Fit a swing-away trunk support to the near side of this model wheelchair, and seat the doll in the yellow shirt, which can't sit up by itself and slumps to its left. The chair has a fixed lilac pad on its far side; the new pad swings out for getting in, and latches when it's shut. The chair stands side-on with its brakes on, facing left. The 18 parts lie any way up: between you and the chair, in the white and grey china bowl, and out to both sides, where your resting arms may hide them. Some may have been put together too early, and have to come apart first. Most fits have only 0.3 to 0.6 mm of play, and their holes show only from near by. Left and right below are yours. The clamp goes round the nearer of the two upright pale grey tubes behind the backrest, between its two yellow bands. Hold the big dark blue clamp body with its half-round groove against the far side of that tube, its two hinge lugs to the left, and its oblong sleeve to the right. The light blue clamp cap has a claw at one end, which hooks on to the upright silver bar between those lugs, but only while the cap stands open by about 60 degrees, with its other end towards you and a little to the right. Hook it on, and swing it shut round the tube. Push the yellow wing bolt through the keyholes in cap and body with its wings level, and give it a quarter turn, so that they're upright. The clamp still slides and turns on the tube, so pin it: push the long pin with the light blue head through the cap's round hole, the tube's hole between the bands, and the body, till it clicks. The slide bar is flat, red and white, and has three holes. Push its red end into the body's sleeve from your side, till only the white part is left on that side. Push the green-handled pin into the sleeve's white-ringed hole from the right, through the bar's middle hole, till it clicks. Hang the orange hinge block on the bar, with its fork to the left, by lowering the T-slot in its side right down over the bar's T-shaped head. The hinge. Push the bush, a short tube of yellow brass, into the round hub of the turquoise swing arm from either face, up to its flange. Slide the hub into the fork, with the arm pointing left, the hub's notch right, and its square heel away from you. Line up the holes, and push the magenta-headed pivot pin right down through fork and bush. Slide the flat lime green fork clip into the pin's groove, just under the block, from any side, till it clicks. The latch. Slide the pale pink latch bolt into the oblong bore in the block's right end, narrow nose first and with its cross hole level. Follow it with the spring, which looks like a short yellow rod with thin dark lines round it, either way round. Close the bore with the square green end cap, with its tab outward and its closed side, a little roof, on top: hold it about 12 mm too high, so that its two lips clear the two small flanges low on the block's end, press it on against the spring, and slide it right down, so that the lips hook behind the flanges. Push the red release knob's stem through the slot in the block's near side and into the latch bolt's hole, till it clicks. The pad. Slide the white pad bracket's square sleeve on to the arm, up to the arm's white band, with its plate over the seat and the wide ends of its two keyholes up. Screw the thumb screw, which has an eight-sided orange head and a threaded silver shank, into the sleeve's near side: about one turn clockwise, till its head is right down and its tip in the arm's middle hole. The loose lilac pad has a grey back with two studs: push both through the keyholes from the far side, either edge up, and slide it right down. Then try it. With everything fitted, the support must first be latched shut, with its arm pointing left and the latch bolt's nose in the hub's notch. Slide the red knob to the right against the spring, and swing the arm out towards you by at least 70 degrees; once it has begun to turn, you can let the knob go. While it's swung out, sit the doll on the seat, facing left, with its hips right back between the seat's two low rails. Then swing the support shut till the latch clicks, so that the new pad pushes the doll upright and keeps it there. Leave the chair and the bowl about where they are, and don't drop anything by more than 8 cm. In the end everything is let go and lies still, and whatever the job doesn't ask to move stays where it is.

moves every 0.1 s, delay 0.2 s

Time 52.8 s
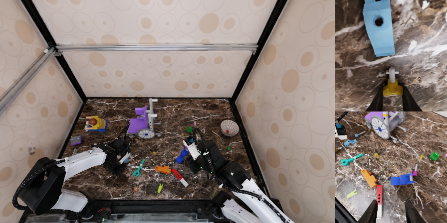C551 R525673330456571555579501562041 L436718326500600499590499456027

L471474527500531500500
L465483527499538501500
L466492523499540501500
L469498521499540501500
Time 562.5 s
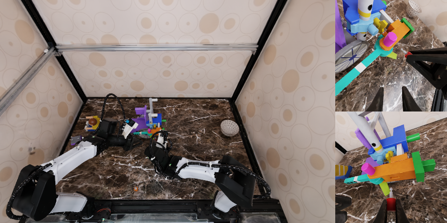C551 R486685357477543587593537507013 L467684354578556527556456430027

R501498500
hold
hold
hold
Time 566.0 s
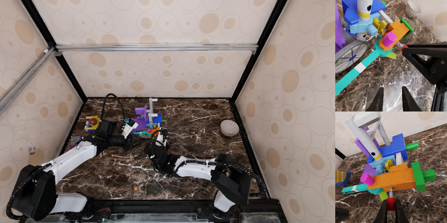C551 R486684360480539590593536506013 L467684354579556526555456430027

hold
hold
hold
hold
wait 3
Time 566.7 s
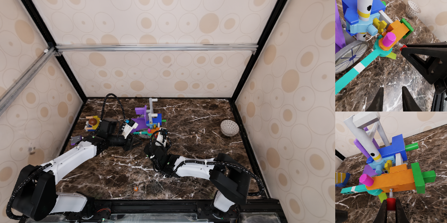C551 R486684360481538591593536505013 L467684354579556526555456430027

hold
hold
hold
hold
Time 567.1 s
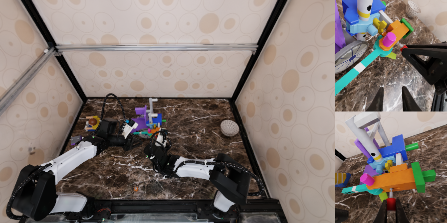C551 R486684360480537591593536505013 L467684354579556526555456430027

R502501502
R502500503499501499500
R502501504
R502500504
R502500504
R501500504
R501500504
R501500504
R500500504
R499500503
R498500502
R498500501
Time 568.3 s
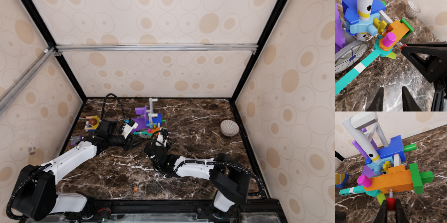C551 R486684361482538591593535504013 L467684354579556526555456430027

hold
hold
hold
hold
hold
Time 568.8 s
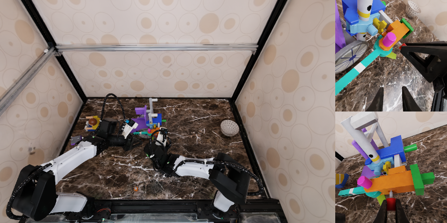C551 R486684361482538591593535504013 L467684354579556526555456430027

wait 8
R500500501
R500500502
R500500502
R499499502
R499499502
R499499502
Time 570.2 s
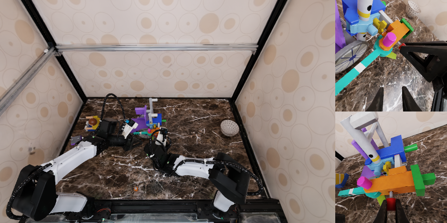C551 R486684362482538591593535504013 L467684354578556527556456430027

R500499502
R500499502
R500499502
hold
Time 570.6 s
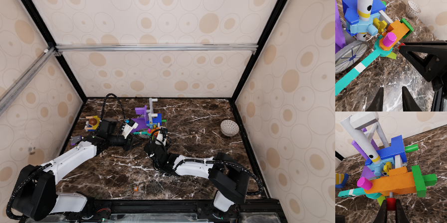C551 R486684362481538590593535504013 L467684354578556527556456430027

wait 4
R500500502500499500500
R500499503
R500499503
R500499504
R500499505
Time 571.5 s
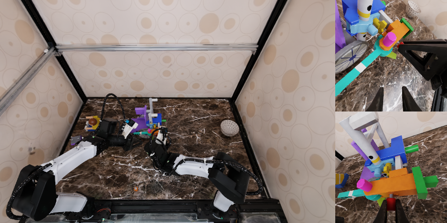C551 R486684363481538590594535505013 L467684354578556527556456430027

R501496507501501501500
R503494508502503502500
R504493508502503502500
R504491508503504503500
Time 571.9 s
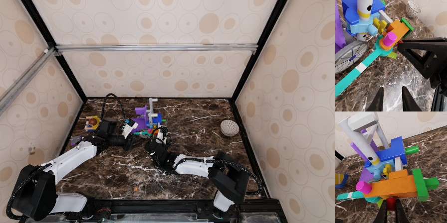C551 R486684364481539590594535505013 L467684354578556527556456430027

R503492506503503503500
R503492506503503503500
R502494504502502502500
R501496502501501501500
R500498500
R499500499500500500500
R499500498
R499500498
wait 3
R500500499500500500514
R500500500500500500508
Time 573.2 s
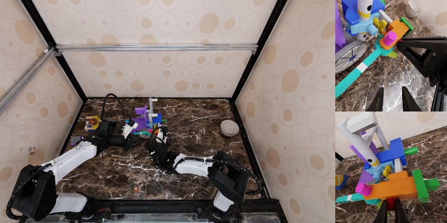C551 R486684364481538590594535505013 L467684354578556527556456430027

hold
hold
hold
hold
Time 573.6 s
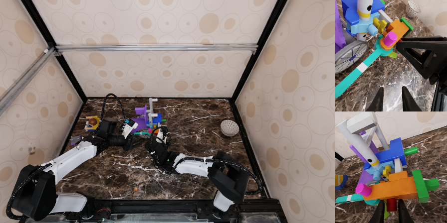C551 R486684364481538590594535505021 L467684354578556527556456430027

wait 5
R503495488 L490502501497493501500
R505490476 L480503503493485502500
R527484482497501496500 L464507505488474504500
R550480494495502492500 L453509506484466505500
R575484510492503487500 L443515508479458506500
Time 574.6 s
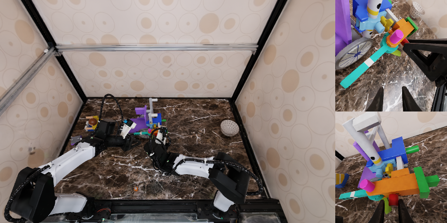C551 R485681360480538590594535506021 L462684355574558533564454438027

R585494517489502482500 L436520509475453506500
R587504510485499479500 L432523509472449505500
R583510502483495479500 L430524507471448505500
R582511490482493481500 L429520506473447504500
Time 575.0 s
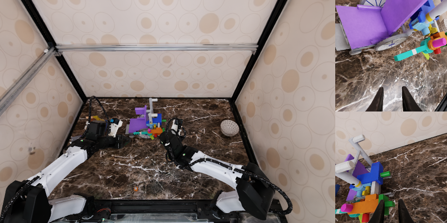C551 R512670369493542590596528495021 L444688358553570548584450481027

R580511481482491483500 L429516507474447505500
R573513471482490485500 L427517504474446505500
R567514465482490487500 L427518500474446505500
R552517461484489490500 L426517493475446506500
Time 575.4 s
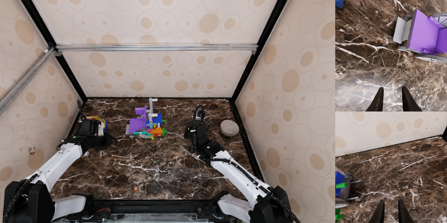C551 R538667370502551586598515489021 L426692360528583549583454532027

R542518460485489492500 L426516489475446508500
R528518464487489494500 L427514483476447509500
R520517468489490496500 L429513479477449510500
R511517474491490497500 L435512474479453510500
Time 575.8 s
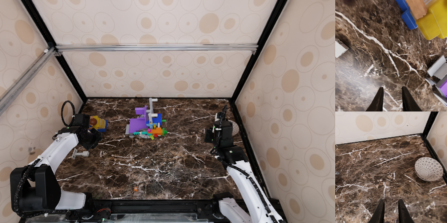C551 R560666361507558581599504488021 L404696361500594535554471579027

R506515478492491499500 L441512472480458511500
R499514484494492500500 L453516474484467510500
R495513488495494500500 L462521477486475509500
R493511491496495501500 L475522482490485506500
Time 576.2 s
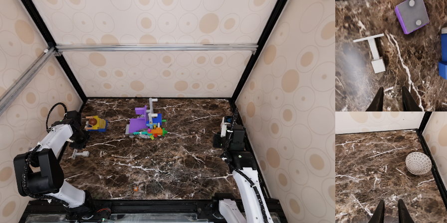C551 R567667355507562578600500491021 L384700357481597513513489599027

R494510492497496501500 L484523487493492504500
R494509493498496501500 L491517491495496503500
R494508493498497501500 L495512493495498503500
R496507494498497501500 L496508495495498502500
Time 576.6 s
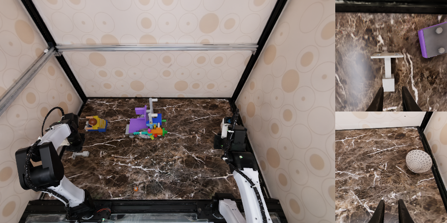C551 R567668354505564577600499494021 L377706353476597504498495600027

R497505497 L496506494495499502500
R498504499 L497506493495499502500
R499503499 L497506493495499502500
L498505493495499501500
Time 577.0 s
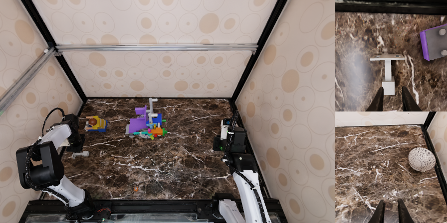C551 R566669353503565576600500496021 L376707354475597504497495600027

L499504494496500501500
L500501495
L500500497
L501500498
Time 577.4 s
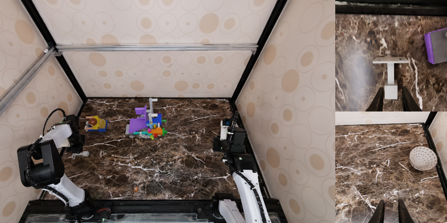C551 R566670353502566575600500497021 L375708353474596500496498600027

hold
hold
hold
hold
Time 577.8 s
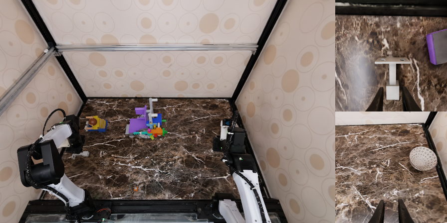C551 R566670353502566575600500497021 L375708352473596499496500600027

L498508500
L496515500
L496515500
L494515503
L494512505
L494512505
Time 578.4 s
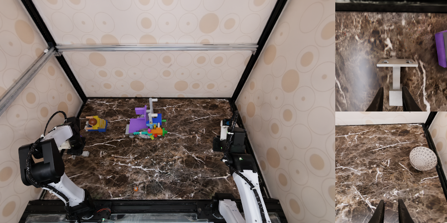C551 R566670353502566575600500497021 L375712351474596497496501600027

L494512504
L494509504
L495509504
L495509504
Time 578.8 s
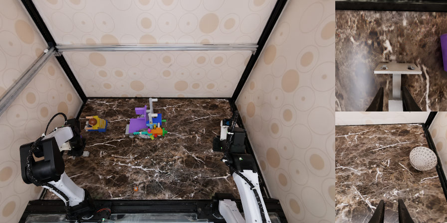C551 R566670353502566575600500497021 L374715351474596498495501600027

L496510504
L496507504
L497504504
L497502503
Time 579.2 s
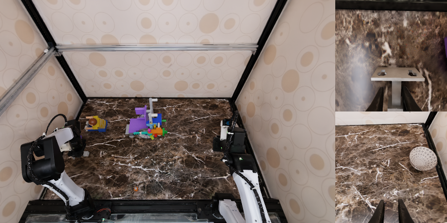C551 R566670353502566575600500497021 L373718351474596498495501600027

L498502503
L498502502
L499502502
hold
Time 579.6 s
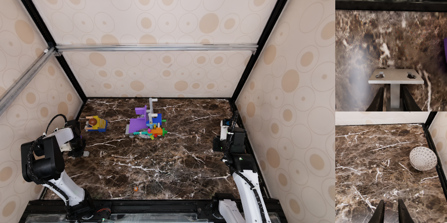C551 R566670353502566575600500497021 L373718351473596499496500600027

hold
hold
hold
L501500500500500499495
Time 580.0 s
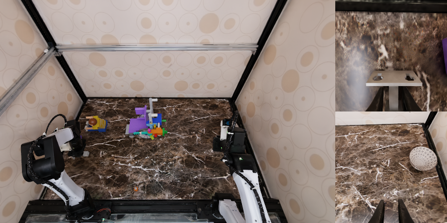C551 R566670353502566575600500497021 L373718352473596499496500600027

L500500500500500499495
L501500500500500499490
L501500500500500499490
L501500500500500499490
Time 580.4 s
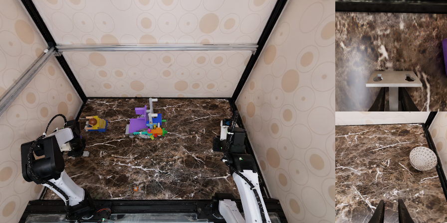C551 R566670353502566575600500497021 L372718352473596499496500600019

L501500500500500499493
L501500500500500499494
L501500500500500499495
L501500500500500499495
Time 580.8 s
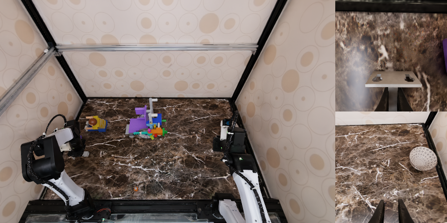C551 R566670353502566575600500497021 L372718352473596499496499600012

L501500500500500499505
hold
hold
hold
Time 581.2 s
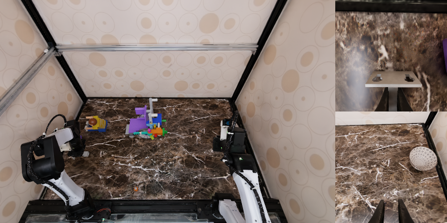C551 R566670353502566575600500497021 L372718352473596499496500600012

L501486501
L502473502500501500500
L517460514502514501500
L531451527506526502500
L551447535509540502500
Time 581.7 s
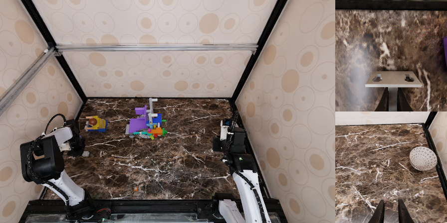C551 R566670353502566575600500497021 L373716352476597498497501600012

L563447539510548502500
L570450534510552503500
L572451531511554504500
L575453525511555504500
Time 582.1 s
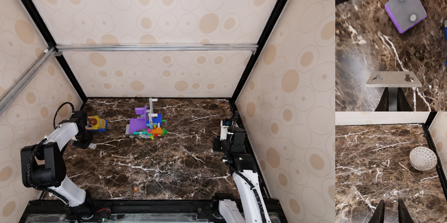C551 R566670353502566575600500497021 L392702363480597516541493591012

L577453522511555504500
L578459520509553504500
L578465519507552505500
L571478517503545505500
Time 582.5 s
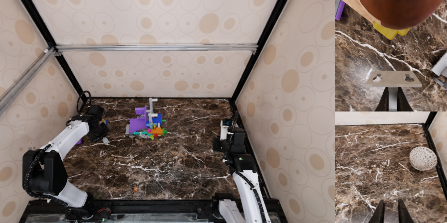C551 R566670353502566576600500497021 L417691368493595530584489554012

L565492516499538506500
L553500511498526506500
L546498508499517504500
L535493505502509502500
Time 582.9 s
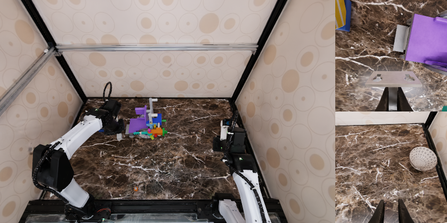C551 R566670353502565576600500497021 L437687373502595530598492518012

L528489507504504501500
L517490506504501501500
L510492507504500501500
L504493507505499501500
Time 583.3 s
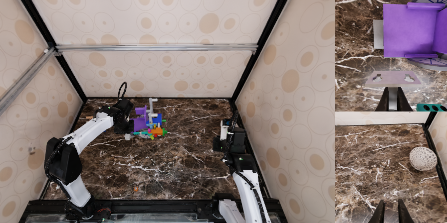C551 R566670353502565576600500497021 L449688373504596527600494505012

L503492507505498500500
L503492507505498500500
L503492507505498500500
L503492507505499500500
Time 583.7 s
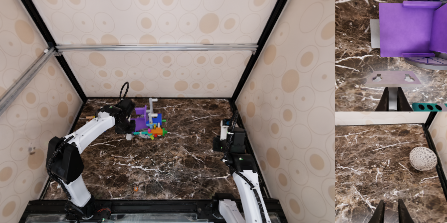C551 R566670353502565576600500497021 L449688373504596526600495505012

L502493507505499500500
L501494505504499500500
L501496504
L501496502
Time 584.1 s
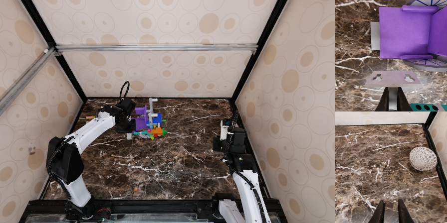C551 R566670353502565576600500497021 L450687374503596528600495506012

L500497501
L500497500
L500498499
L500498499
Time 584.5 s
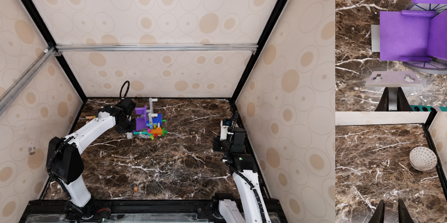C551 R566670353502565576600500497021 L450687375503595530600495506012

L500498499
L500498499
L500498499
hold
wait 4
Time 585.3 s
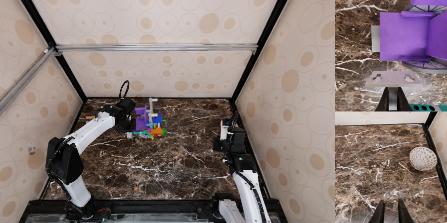C551 R566670353502565576600500497021 L450686375503595531600495506012

hold
L500500502499502499500
L500500504499504498500
L501500504499504498500
L503502502499503498500
L505503501
L507503501
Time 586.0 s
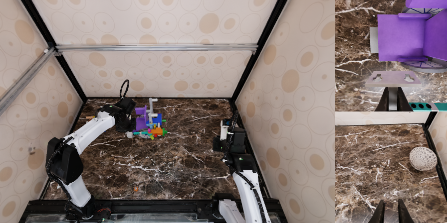C551 R566670353502565576600500497021 L451685375505595531600494504012

L508503501
L508504501
L507506500
L505507500
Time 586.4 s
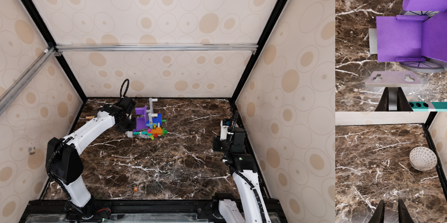C551 R566670353502565576600500497021 L452684375505594532600493503012

L503508501
L502508501
L502508501497501500500
L502508501497501500500
L502508500497501500500
L502508500
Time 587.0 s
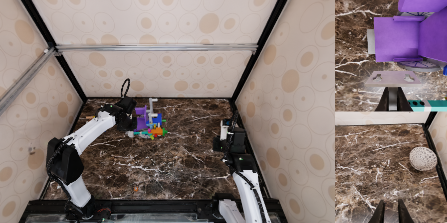C551 R566670353502565576600500497021 L452684376506594533600493503012

L501505499
L500502499
hold
hold
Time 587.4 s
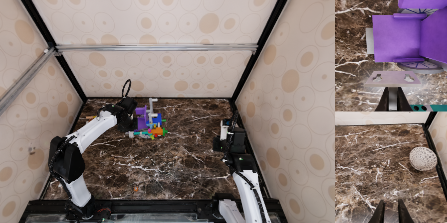C551 R566670353502565576600500497021 L453686376505595531600493503012

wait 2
L500501499501499501500
L501501498502499501500
L500501498502498501500
hold
L499499500503498501500
